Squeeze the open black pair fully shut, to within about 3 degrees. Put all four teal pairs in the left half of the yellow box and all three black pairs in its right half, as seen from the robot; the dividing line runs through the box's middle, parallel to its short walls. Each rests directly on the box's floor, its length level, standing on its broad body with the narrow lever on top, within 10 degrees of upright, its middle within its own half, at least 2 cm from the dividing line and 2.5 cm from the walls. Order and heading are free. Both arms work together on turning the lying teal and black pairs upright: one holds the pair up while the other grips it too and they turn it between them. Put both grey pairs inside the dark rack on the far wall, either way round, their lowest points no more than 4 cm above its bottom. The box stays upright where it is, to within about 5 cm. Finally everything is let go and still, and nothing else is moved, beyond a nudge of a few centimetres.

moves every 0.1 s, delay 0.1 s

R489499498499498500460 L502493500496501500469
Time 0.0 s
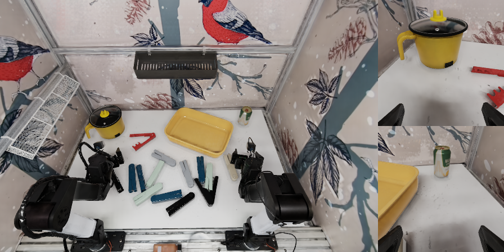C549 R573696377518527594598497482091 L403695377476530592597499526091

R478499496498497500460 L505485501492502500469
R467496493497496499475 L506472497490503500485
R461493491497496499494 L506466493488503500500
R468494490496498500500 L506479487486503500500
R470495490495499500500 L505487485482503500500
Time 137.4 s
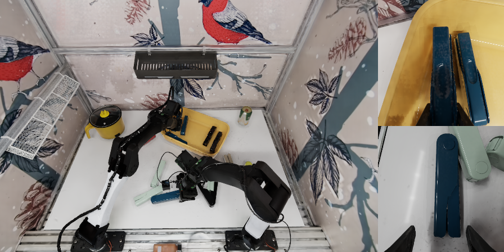C549 R491709328456589487478504598060 L483706426514582556597501475026

R485516506502502504500 L504524506
R486513506502502503500 L504524504
R489506505502502503500 L503520503
R492502504502502503500 L502519502
R495500503501502502481 L501518500
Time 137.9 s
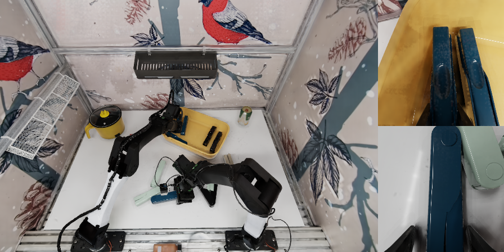C549 R488716328454588488478502597060 L484709427515580558597500475026

R497500503500502501481 L501517500
R497500502500502501481 L501518499498501501514
R497500502500502501490 L501518499498501501511
R497500502500502501487 L501516499498501501508
R498500502500501501492 L500515498
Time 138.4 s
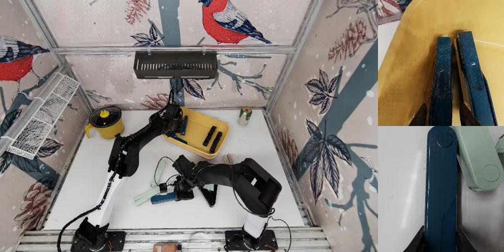C549 R487716328454588489479501598031 L485709428516579559597499475036

R499500501500501500479 L499508497497501501500
R499500501500500500480 L499499497497501501500
R499491501500500500480 L499486497497501501500
R500482501 L500473497497501501500
R500468500 L497463488
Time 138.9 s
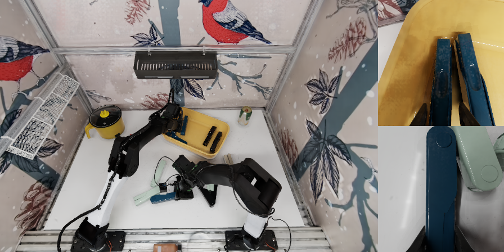C549 R487715329453588489480502598028 L485706428516579559597500474036

R499454501501500501490 L494464476496502502500
R502443505503499505490 L488474466491503499500
R506440508505498508490 L489468466490505495500
R512443509504497509490 L490462470490506490500
R519448512504495510490 L493465469489507488523
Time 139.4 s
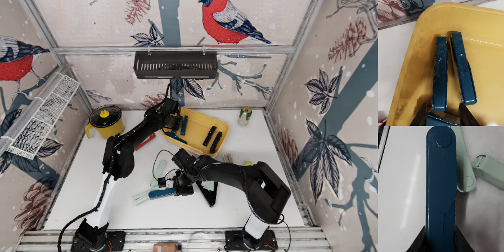C549 R487702330452587491480499598028 L483696421519582555596497472036

R523451514504494511490 L490473467487507488523
R525451514504492512490 L491479464485507488512
R516461507503492510490 L495485471488506490500
R516461506504491510490 L498484469488506490500
R519461507504491511490 L498482467488507489500
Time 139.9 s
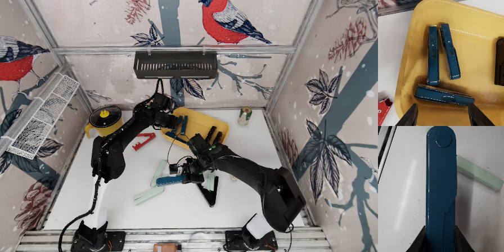C549 R496690338445583494479494598028 L480688413532584543593481468058

R524455512505491512490 L496478462487508487500
R518460509505493511490 L495479471490506489500
R516458505506491512490 L495476466489507487500
R517457503505490512490 L497475460486508485500
R515460502504492511490 L497480461486508488500
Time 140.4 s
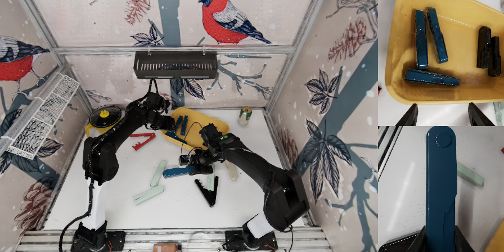C549 R504680344438578493475488596028 L479684402546584529587464465058

R510469500504494509490 L497476458486509486500
R503481492501494506490 L497475453484510484500
R499485489500495505490 L497479458486508486500
R499485492501496505490 L498476456485509485500
R499485494501497505490 L499475452484510483500
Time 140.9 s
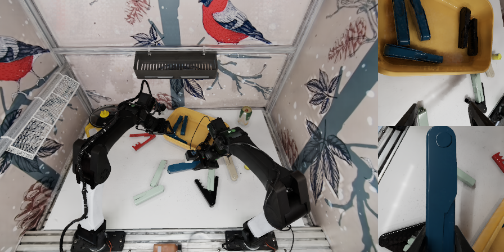C549 R507676346435576493473485595028 L477679392558580515579449465058

R499485495501497505490 L500478457486508485500
R499485496501498504490 L499477454484509484500
R499488497502499503490 L500474451483509483500
R500492498 L500477458486508485500
R501497500 L499475454484508484500
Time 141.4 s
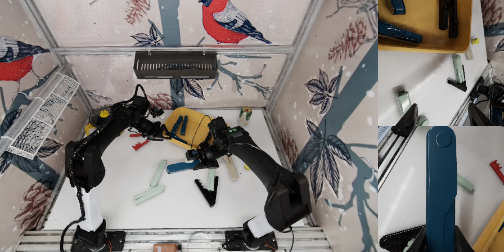C549 R507672345432573492471483594028 L477675379570571497567433468058

L500473450483509482500
R500502501 L500475457485508484500
R500502502 L501474454484508483500
R500502502 L502472451483508481500
R500502502 L501475457485507484500
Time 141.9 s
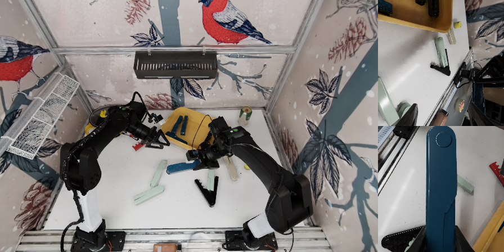C549 R507672344432573492471483594028 L478671365580557479551418473058

R500502502 L504474458485506484500
R500502502 L506474462486506484500
R500502502 L507476461485506485500
R500502502 L507476466487505486500
R500502501 L510479471489504488500
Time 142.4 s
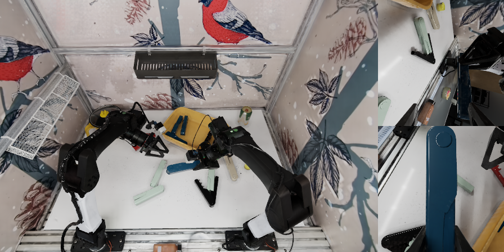C549 R507672344432573492471483594028 L478669355584544468540410480058

R500502501 L511481476490502490500
R500502501 L510482480491501491500
L509483483492500492500
L509483486493500493500
L509484487492500493500
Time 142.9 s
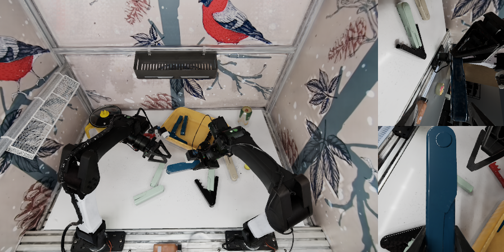C549 R507672344432573492471482594028 L482668349585537462533407484058

L509484488492500493500
L507485488492499494500
L505485490493499495500
L503484492494499495500
L502483493494499495500
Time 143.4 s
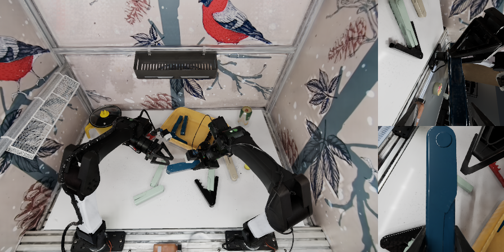C549 R507672344432573492471482594028 L484669347585534460531406485058

L501483493494499496500
L501483493494499496500
L501483493494499496500
L501485493495499497500
L500488495496499498500
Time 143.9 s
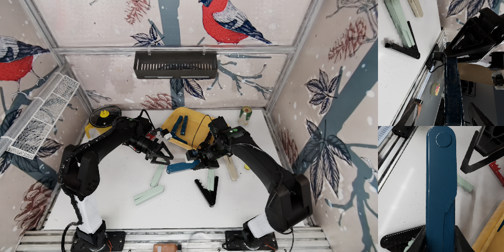C549 R507672344432573493471483594028 L484667346586532460529405487058

L500493497497500499500
L500498499
hold
L501502502
L501503502
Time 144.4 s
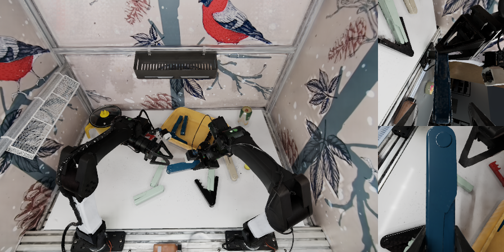C549 R507672344432573493471483594028 L484663344587529459528404491058

L501503502
L501504502
L501504502
L500504502
L500504502
L500504501
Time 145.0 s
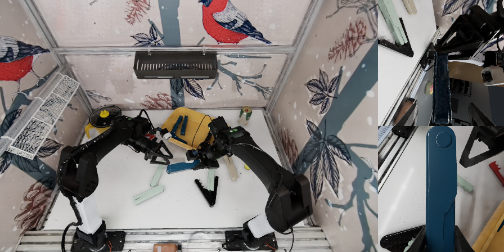C549 R507672344432573493471483594028 L485663345587529459527404490058

L500503501
hold
hold
L512505494
L525509487
L531510483
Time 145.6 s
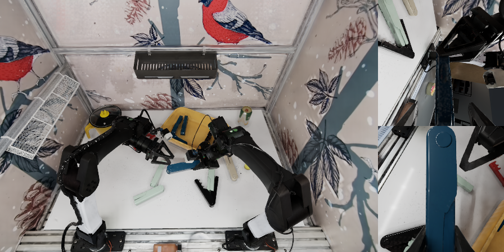C549 R507672345432573493471483594028 L486666344586529459527404490058

L531503485
L521494496504496498500
L512493503504496498500
L505493506503496499500
L501494505503497500500
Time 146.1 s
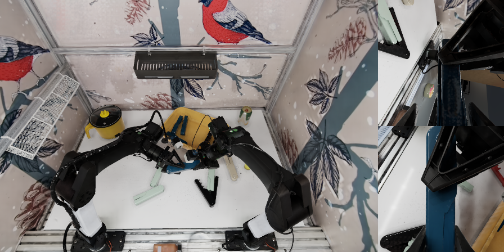C549 R507672345432573493471483594028 L496669338585528456528404492058

L499495502502497500485
L498495501502498500485
L498496500502498500480
L498495500503499500488
L498496500502499500486
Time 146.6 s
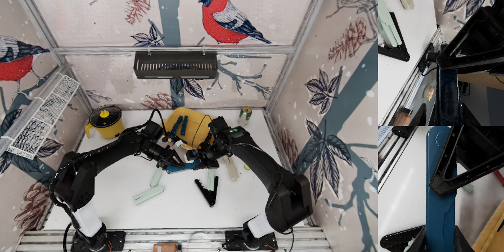C549 R507672344432573493471483594028 L497668339586528458528404492035

L499499500501500500491
L500501500500500500481
L500500500500500500483
R499500499502500501490 L500500500503501501484
R499500499505500502490 L500501500505501502484
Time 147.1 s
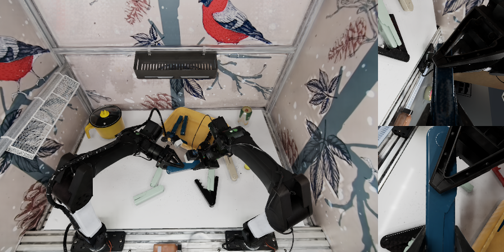C549 R507672345432573493471483594028 L496668339586529459528404491026

R499500499512502504490 L500500500512503504490
R500497500518504506490 L500498500518504506490
R500494501522506507490 L500496501522505507490
R499493504524505508490 L499495502524506507490
R497493506525505508490 L497495504525505508490
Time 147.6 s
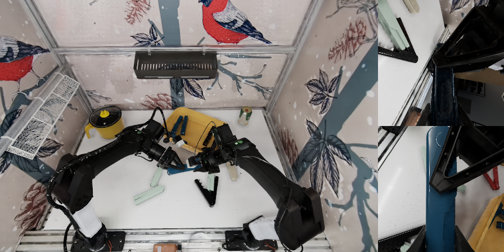C549 R507674344427568507477467591028 L497669338582541461534409475026

R497494506525505508490 L496496505525505508490
R497493506526505508490 L496495504526506508490
R497493506526505508490 L496494505526506508490
R497492506526505508490 L496494505527506508490
R497492506527505507490 L496493505527506508490
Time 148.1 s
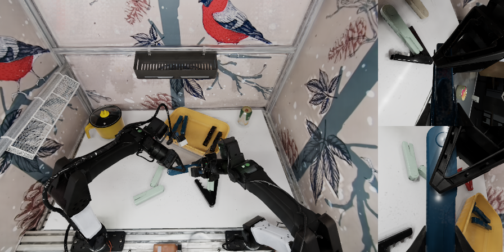C549 R507674344422555530489441580028 L497670338574560469540424449026

R497492506527505507490 L496493505527506508490
R497491506527505507490 L497493506527506508490
R498492506527505507490 L497493506527506508490
R499491506528505507490 L497492507528506508490
R499491505526505506490 L497492507526506508490
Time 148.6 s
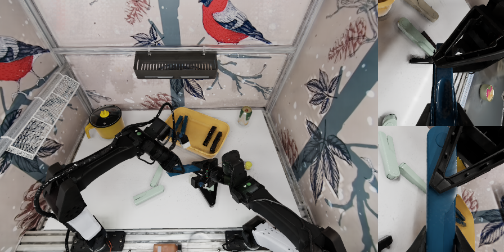C549 R507674344419535548501420560028 L496671338565574483542446427026

R499491505524505506490 L497491507524506507490
R500492504518504503522 L497491507518505504490
R500492504513503501522 L498492506513504502490
R500492504509502499518 L499491506509502501490
R499485504509501501500 L500493504506502500490
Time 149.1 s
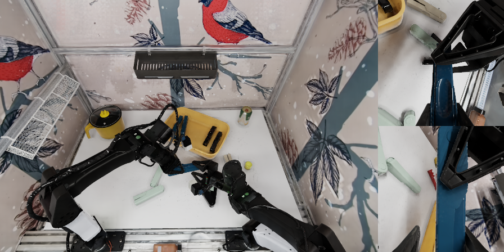C549 R506675345420523555506411545049 L495670339559581496542465416026

R503485502508501502500 L501493503504501500490
R507484500507502502500 L502493502503501499490
R514484494506502502500 L495494509503500499490
R519486490505501501500 L487497515503498499490
R519491490499504501500 L485502527504493500490
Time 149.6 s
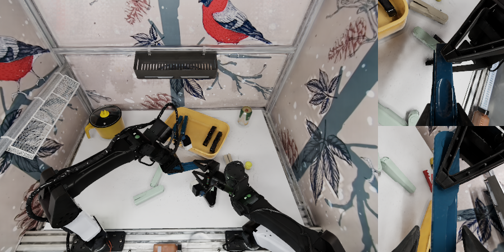C549 R509671344420518557508409540049 L495670340558581498541468415026

R515494491493506501500 L484505538505488501490
R508499494491505500500 L490507533504489501490
R504497501489508502500 L497510537505488501490
R501491508489511503500 L502513543505486501490
R500485512489513505500 L504516550505483502490
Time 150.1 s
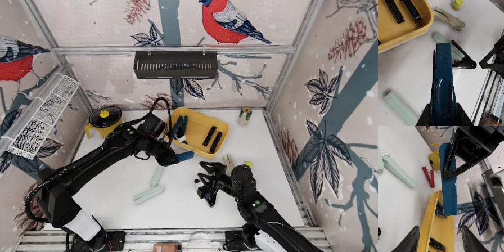C549 R513670340423520561511411544049 L490669350558581510550474418026

R501483515489515506500 L506516556505481502490
R501483517488517506500 L507514558506480501490
R501484517488517506500 L508512557507480501490
R502486518489518507500 L509513557507480501490
R504489519489518507500 L511514557507480501490
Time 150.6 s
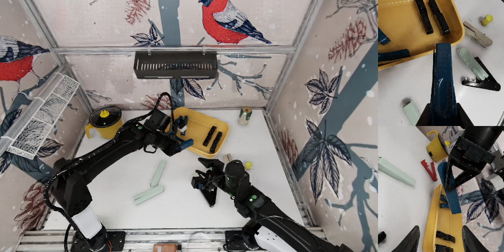C549 R512668344432529567521420556049 L492673367551582526566482427026

R504490518489517507500 L511515555507480501490
R504492515490517507540 L510516554507480501490
R504493512490517508540 L510516554507479501490
R505495510491517508521 L510516554507480501490
R507495510491517508500 L510518554508479501490
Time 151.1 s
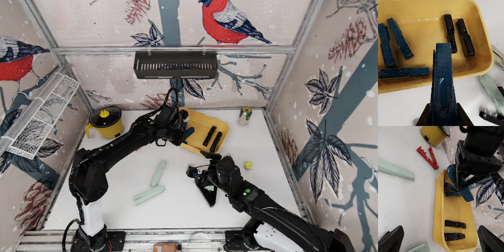C549 R512672349444539573533430563089 L496677385542580543580489441026

R507496509491517508500 L510519553508479501490
R507496507490517508500 L510520552508479501490
R507497505490517508500 L511522550507479501490
R507498504490517508500 L512525549507479501490
R507499503491517507500 L510526545507480501490
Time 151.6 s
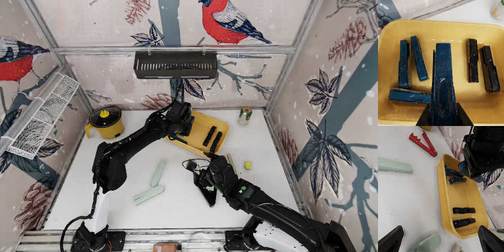C549 R514676350455548575548442566090 L500681404529576558591496459026

R508501502489519508500 L509534540506481502490
R509502501487521508500 L507540534504482503490
R510503501485523509500 L505546529502486503490
R511505500485523509500 L502551524500489503490
R512508498484524509500 L498542514499492503490
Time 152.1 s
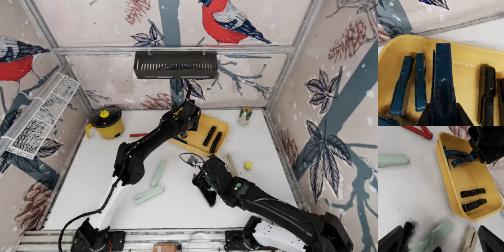C549 R517681349468560574564456563090 L506689418519570569597499475026

R512509496484524508500 L496530509499494502490
R512508496484524508500 L495518505499495501490
R512508497484524508500 L496513505500496500490
R512508496485524508500 L497513505500496500490
R512509496484524508500 L497513505500496501490
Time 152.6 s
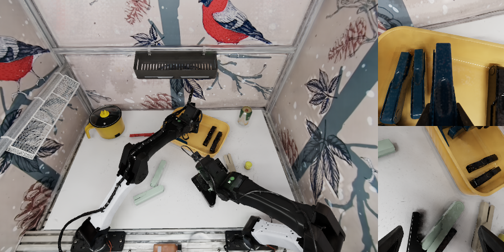C549 R520688347482574565582474552090 L506695420516571568597500478026

R512509495484524508500 L498513504500497501490
R511509494483524508500 L499512503
R509509494484523508500 L499509501
R508509494485521508500 L500504501
R506506495488517506500
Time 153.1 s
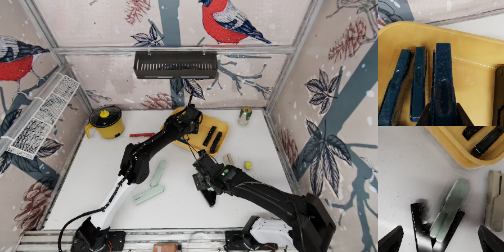C549 R524695344494587549595490530090 L505698421513572569598501481026

R504504497491513505500
R501502500494510504500
R501502502495508504500
R500502503496507504500 L500502500
R500502503496507503500 L500502499
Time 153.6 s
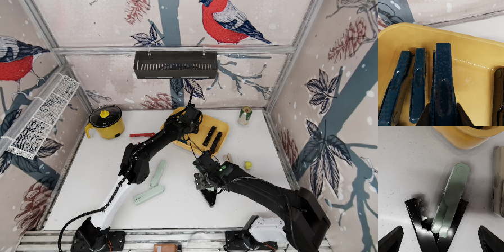C549 R526699342496591541598495519090 L506697421513571569598501481026

R499500503498506503500 L500502499
R499497503499504502500
R499494504500503502500
R499494504
R500494505
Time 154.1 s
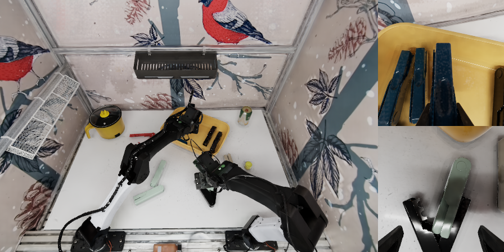C549 R526700342496592538599498516090 L506698421513571569598501481026

R500494505
R500495504
R500497502
hold
hold
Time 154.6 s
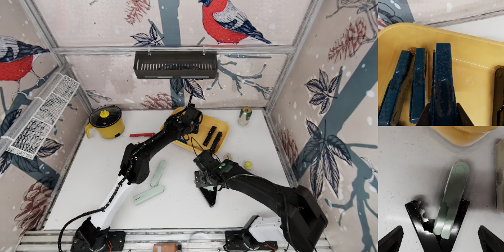C549 R526699343496592539599499514090 L506698421513571569598501481026

hold
hold
hold
L502511502500502500490
L505521504500504500490
L505527503500504500490
